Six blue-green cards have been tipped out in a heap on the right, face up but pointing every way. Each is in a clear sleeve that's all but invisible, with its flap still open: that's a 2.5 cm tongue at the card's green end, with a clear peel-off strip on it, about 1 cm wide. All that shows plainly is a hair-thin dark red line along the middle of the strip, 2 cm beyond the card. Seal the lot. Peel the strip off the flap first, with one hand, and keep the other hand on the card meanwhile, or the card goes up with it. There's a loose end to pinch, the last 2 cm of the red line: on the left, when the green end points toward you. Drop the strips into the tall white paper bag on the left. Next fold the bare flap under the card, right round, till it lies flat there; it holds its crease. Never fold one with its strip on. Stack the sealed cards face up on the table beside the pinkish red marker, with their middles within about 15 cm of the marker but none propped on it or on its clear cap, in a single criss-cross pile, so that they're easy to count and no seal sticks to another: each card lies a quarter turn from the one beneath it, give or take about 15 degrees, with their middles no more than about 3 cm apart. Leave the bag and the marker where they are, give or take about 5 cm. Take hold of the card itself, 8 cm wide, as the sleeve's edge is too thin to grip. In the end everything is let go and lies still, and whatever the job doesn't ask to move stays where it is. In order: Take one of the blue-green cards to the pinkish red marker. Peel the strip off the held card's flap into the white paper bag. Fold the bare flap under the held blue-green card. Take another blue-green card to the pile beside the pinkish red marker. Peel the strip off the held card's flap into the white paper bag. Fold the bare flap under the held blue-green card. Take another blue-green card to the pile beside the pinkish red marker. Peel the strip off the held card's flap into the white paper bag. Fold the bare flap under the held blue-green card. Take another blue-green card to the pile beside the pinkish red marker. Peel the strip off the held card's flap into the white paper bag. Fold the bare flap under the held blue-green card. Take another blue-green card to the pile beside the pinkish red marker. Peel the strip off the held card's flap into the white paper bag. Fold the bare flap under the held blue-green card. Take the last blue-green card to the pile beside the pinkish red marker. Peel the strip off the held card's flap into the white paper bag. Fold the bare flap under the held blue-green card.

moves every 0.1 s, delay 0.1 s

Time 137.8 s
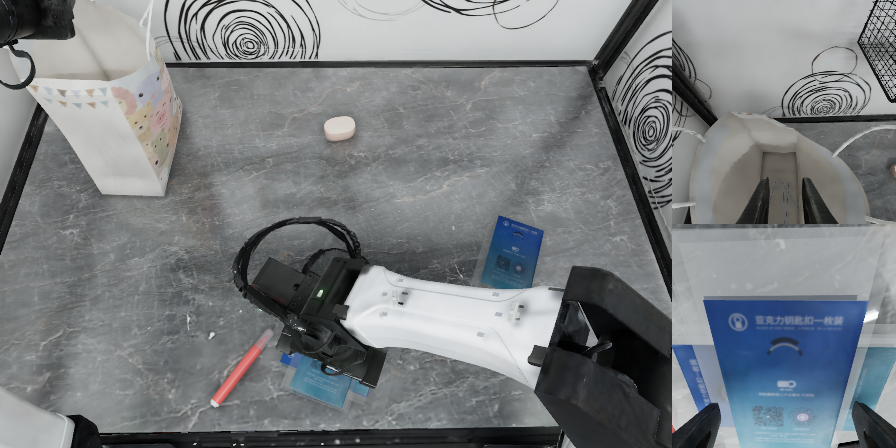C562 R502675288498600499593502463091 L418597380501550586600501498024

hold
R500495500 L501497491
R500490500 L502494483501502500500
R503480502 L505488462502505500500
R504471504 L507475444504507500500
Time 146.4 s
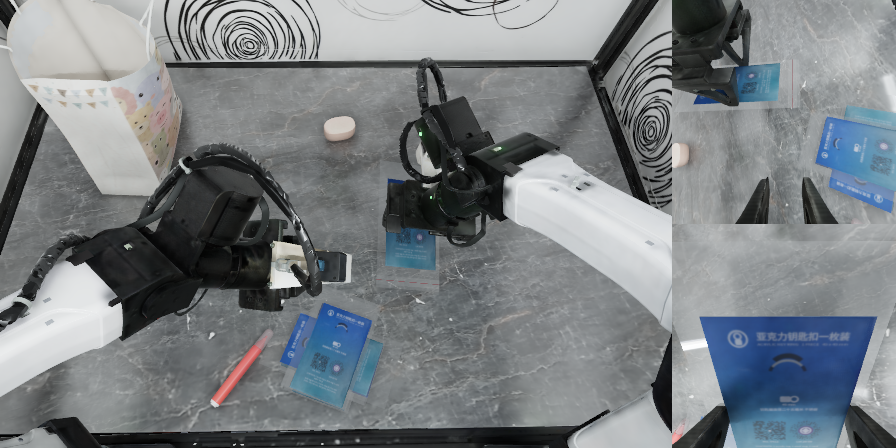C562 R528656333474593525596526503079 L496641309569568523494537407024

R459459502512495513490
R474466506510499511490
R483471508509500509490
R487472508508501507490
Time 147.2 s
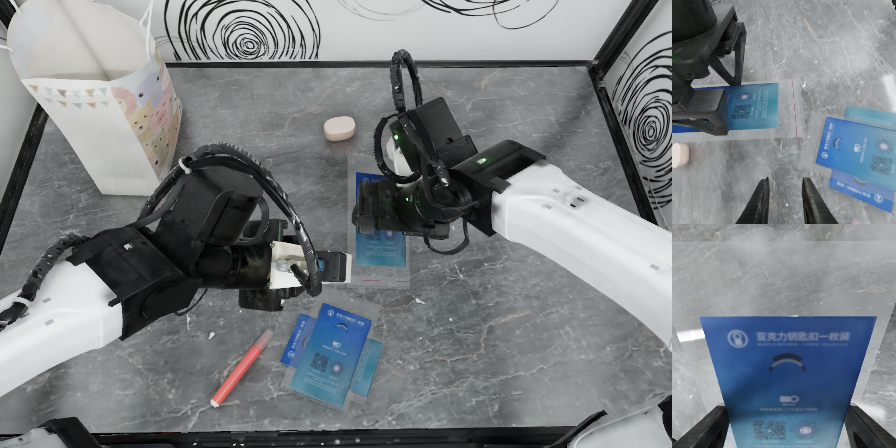C562 R519650332465589530594534509079 L496641309569568523494537407024

R493483505505500504490
R496493503
hold
R501503499
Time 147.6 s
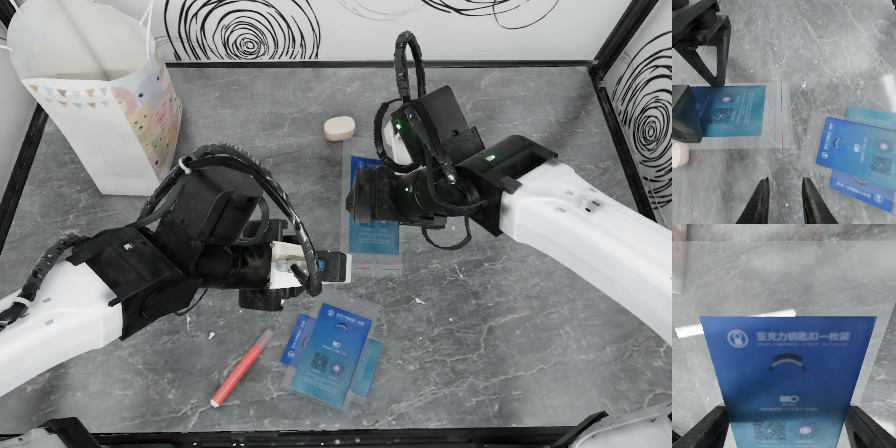C562 R517645334462586534592537511079 L496641309569568523494537407024

R501504499
R501503499
R501504499
R501504499
R501503499
R501504499
R501503499
R501503499
R501503499
R501503499
R501503499
R501503499
R501503499
R501503499
R501503499 L502502501
R501502499 L505505503501501499500
L510510505501501498500
L515516508501501497500
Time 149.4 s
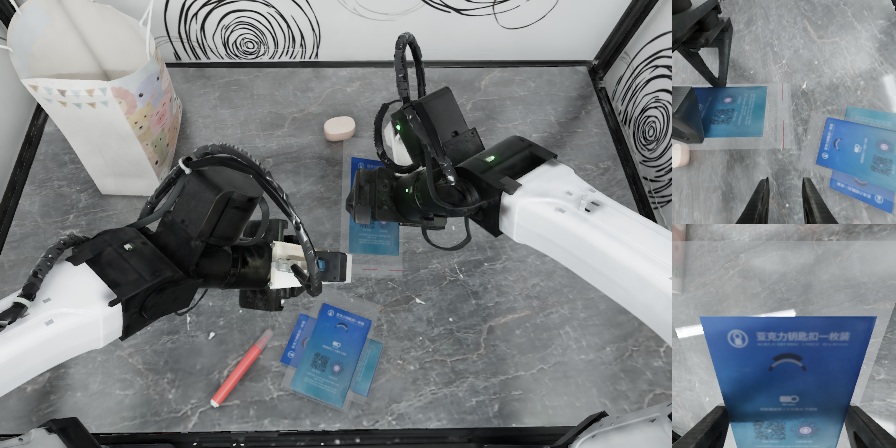C562 R517645334462586534592537511079 L497641310570567524494539408024

L517522508
L517524507
L514523504
L512521504
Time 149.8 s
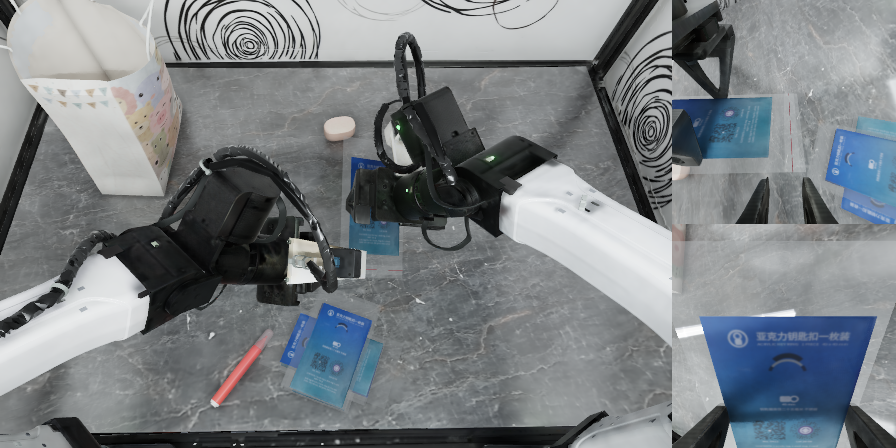C562 R517645334462586534592537511079 L502644312572566523494539408024

L508518503
L505516503
L502514501
L501513500
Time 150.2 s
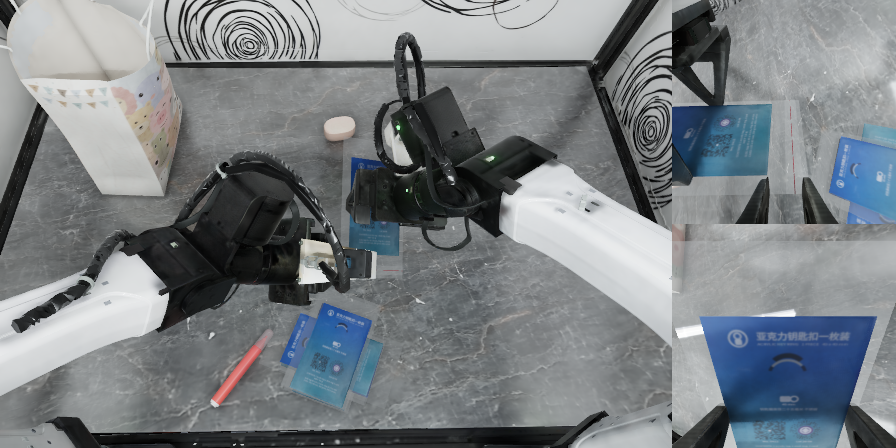C562 R517645334462586534592537511079 L505646313572565524494540408024

L500513500
L499513499
L499514500
L499512499
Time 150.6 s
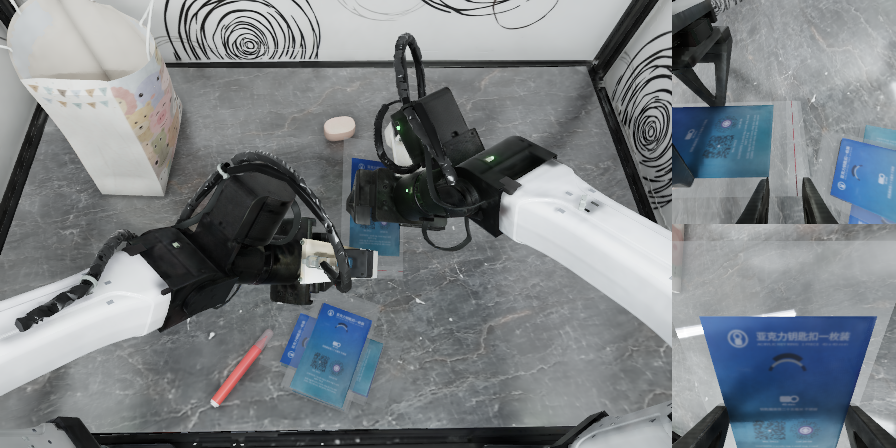C562 R518646334463586533593536510079 L505647313572565523494540408024

L499510499499500500476
R498498502 L499505499500500500476
R498498502 L499501499500501500491
R498498502
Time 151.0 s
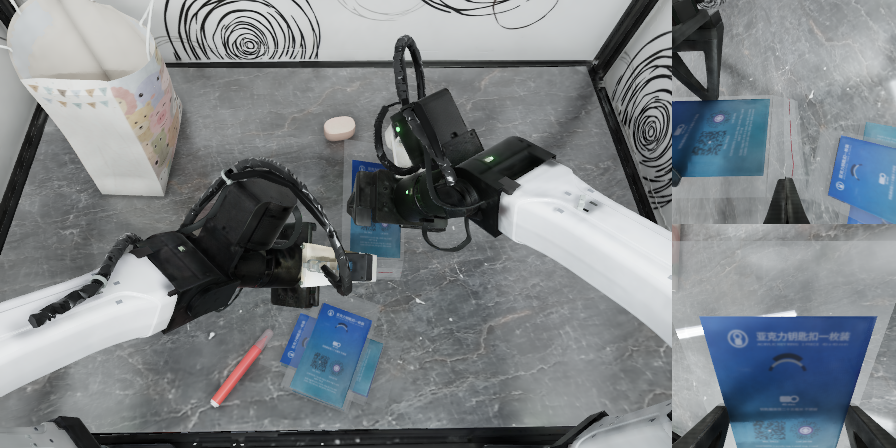C562 R518646333463587533593536510079 L505649313572566523494539408000

R498498502
R498498502
R498498502 L501498499
R499498502 L502496498
R499498502 L505492496
R499498502 L508488495
R499498502 L510483493500501498500
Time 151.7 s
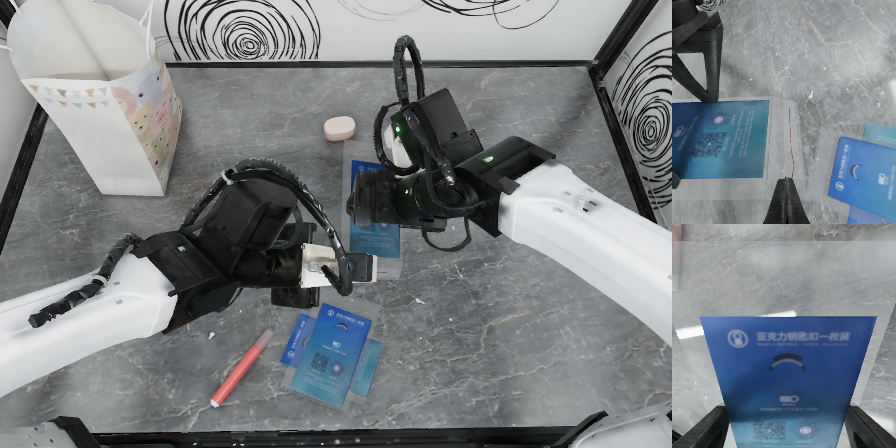C562 R518646333462587533593536510079 L506649312572566523493539408000

R500498502 L510480492500501497500
R500498501 L508473490499502491500
L507464488500504485500
L507453483500508476500
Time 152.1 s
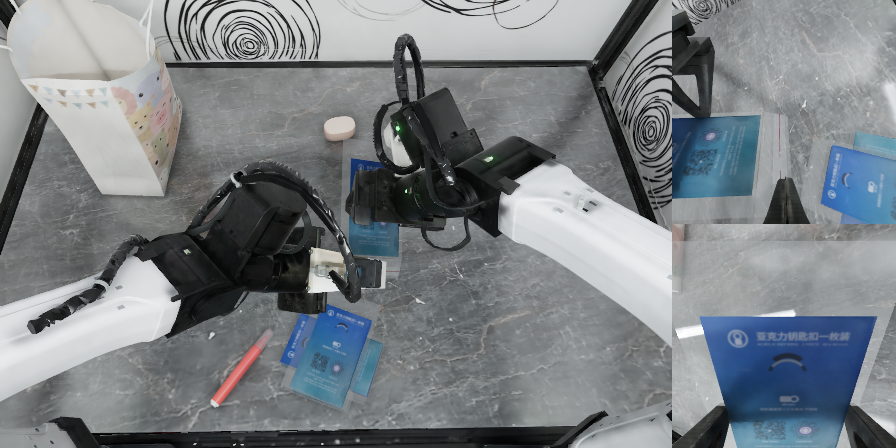C562 R517646334462586533592537511079 L508645309575563520493538408000

L507451479500511471500
L506459480499510474500
L506464485500509478500
L506471490501507484500
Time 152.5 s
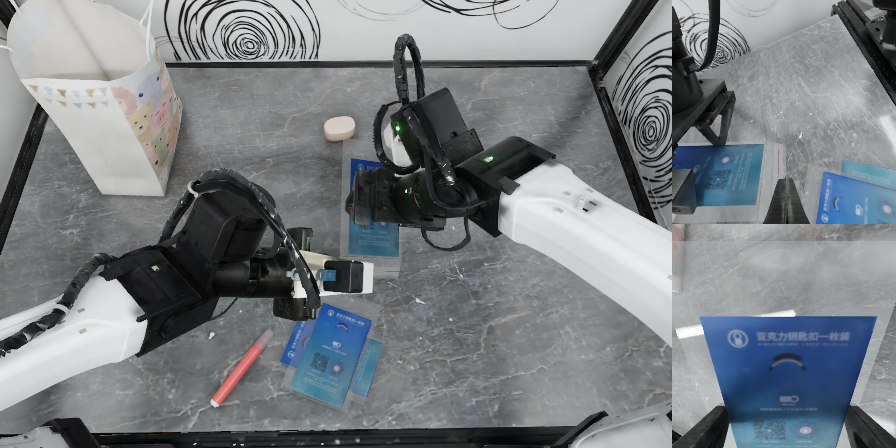C562 R517646334462586533592537511079 L509636304589545513494538408000

L504478495501504489500
L502484497501502493500
L500488498501501496500
L499491498501501497500
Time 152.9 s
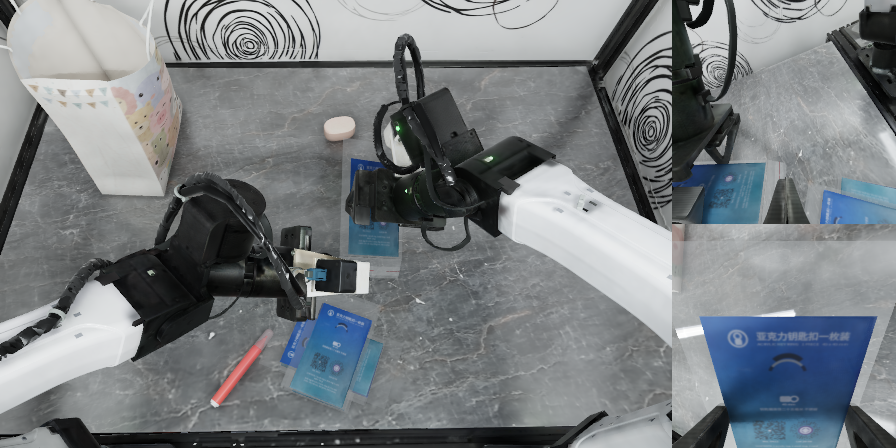C562 R517646334462586533592537511079 L510633303592539510494539408000

L499491498501501497500
L499492498
L499495499
hold
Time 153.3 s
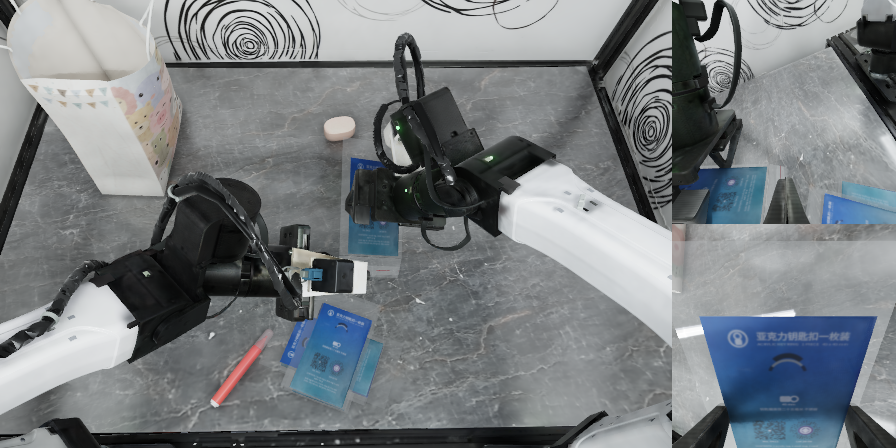C562 R517645334462586534592537511079 L510630302593536510494540409000

hold
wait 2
L496500500500500500524
L493499500500500500524
L486500501500499503517
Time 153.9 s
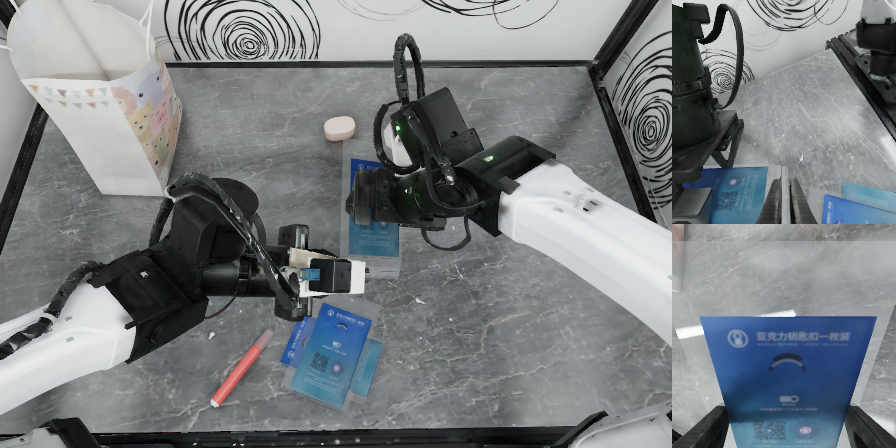C562 R517646334462586533592537511079 L509630302593536510495540408023

L482501501500498506500
L478513505500496514500
L477523509500494520500
L478530514500492525500
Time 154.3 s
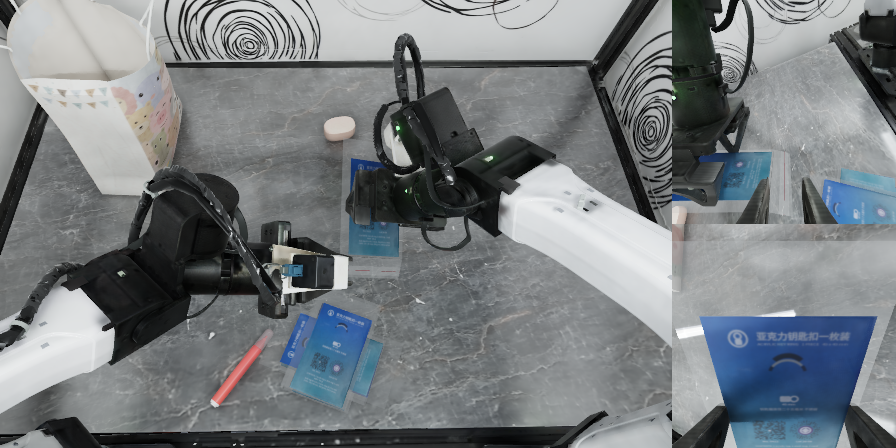C562 R517646334462586533592537511079 L504632304590542513495539408024

L478531518501490527500
L481528516501491524500
L483526514501492521500
L488519509501495515500
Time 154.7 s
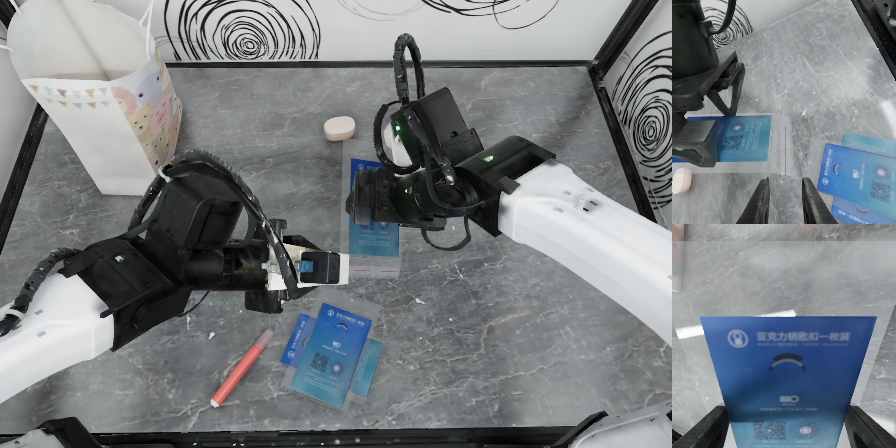C562 R517646334462586533592537511079 L498638307578559520495538408024

L493510506501497510500
L497504505501499507500
L499501504501499505500
L500500504501500504500
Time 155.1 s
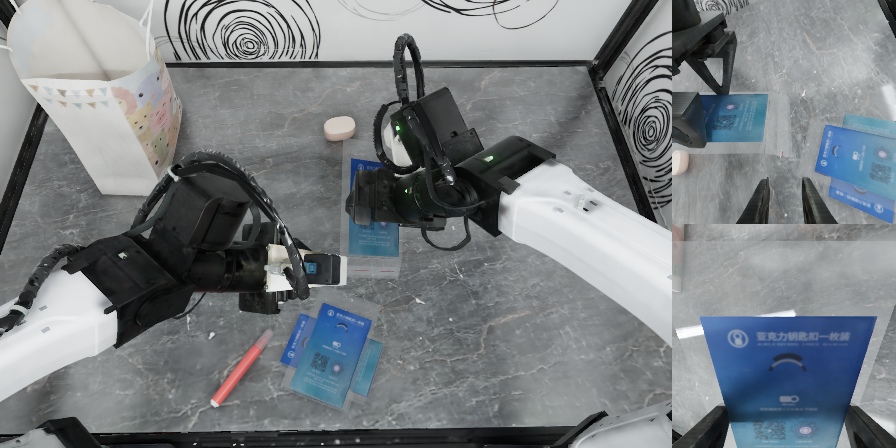C562 R517646334462586533592537511079 L497640308574563522495538408024

L500501504501500503500
L500501503
L500501502
hold
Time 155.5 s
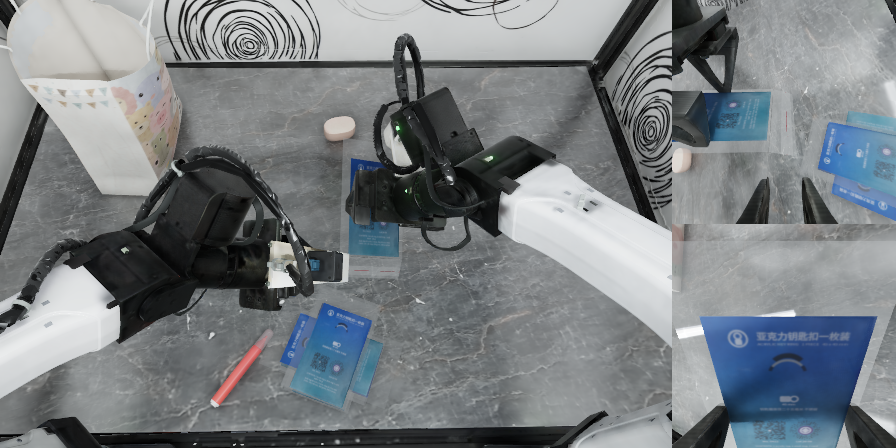C562 R517646334462586533592537511079 L496641309572565523494539408024

hold
hold
hold
L502503500504501500500
L504506501507503501500
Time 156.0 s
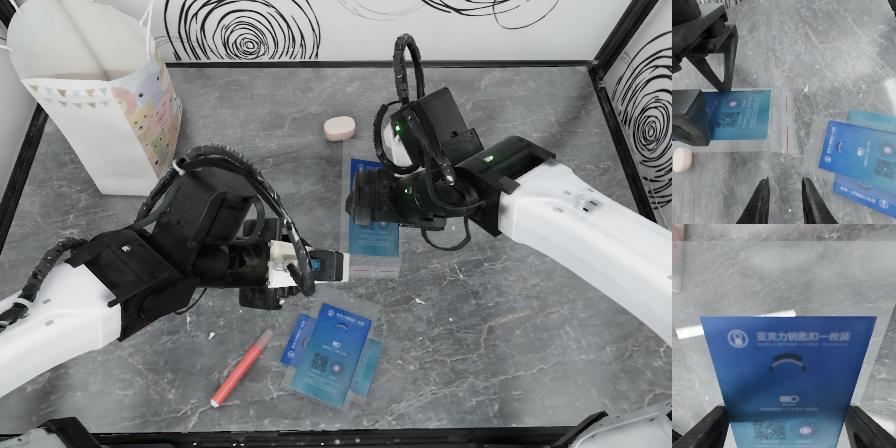C562 R517646334462586533592537511079 L496641310572565523494539408024

L509513503515506502500
L513521505521509503500
L513526505522509503500
L514522508522508502500
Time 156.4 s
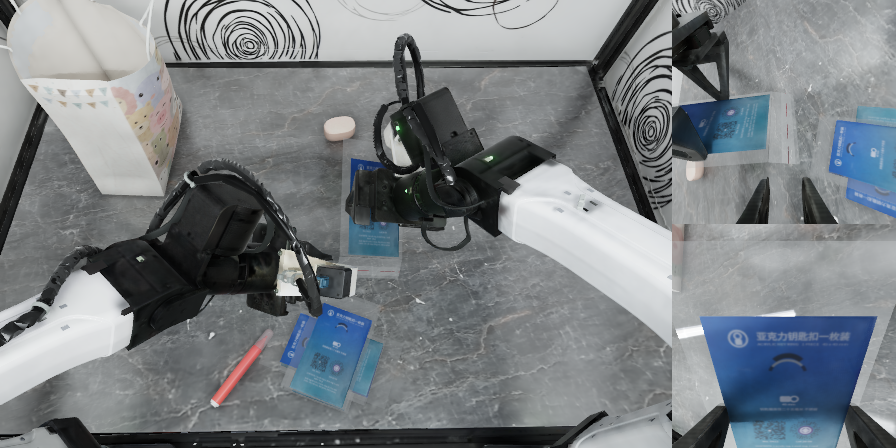C562 R517646334462586533592537511079 L500646310572564527485551416024

L514512510517505499500
L514506511512503498500
L510503508507501498500
L507504505505500498500
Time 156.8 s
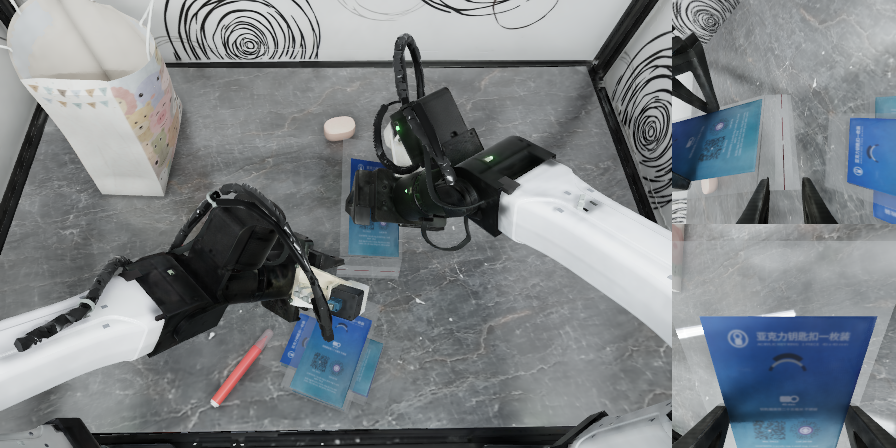C562 R517646334462586533592537511079 L503650313572562531481561423024

L505501502503500498500
L503500501502500498500
L502502500
L501502499
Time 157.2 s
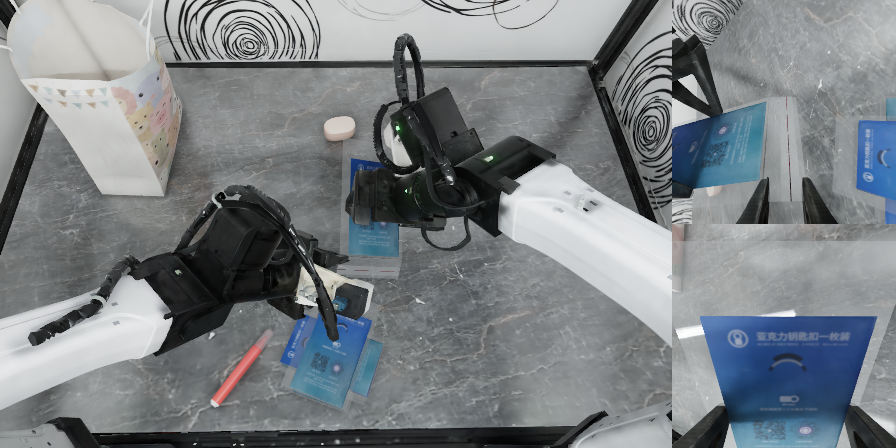C562 R517646334462586533592537511079 L504650313573561532481563424024

L501502499
L501502499
L500502499501500499477
L500503498500500500477
